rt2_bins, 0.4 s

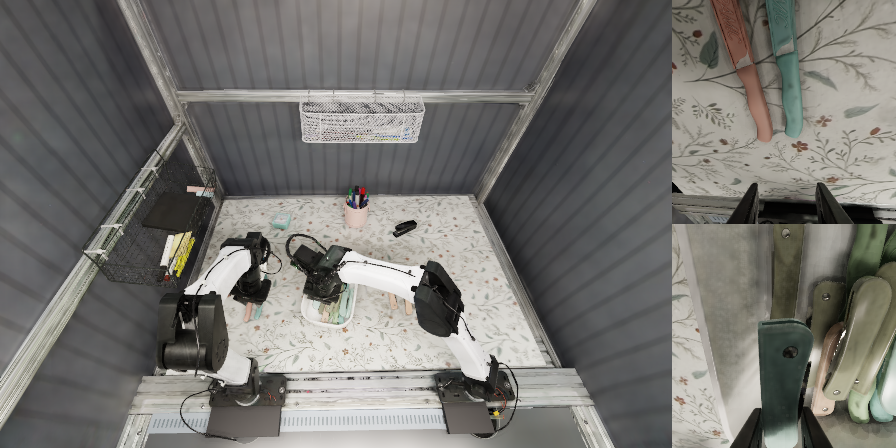R 239 121 80, 9 20 -98, -20 -96 -21, 23. L 220 318 91, -13 14 -98, -15 -98 -13, 36. Camera -129 68 880, 64 -1 -77, -2 -100 0

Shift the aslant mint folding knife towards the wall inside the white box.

0 131 133 107 128 128 127 255 128 128 128 128 128 128 153
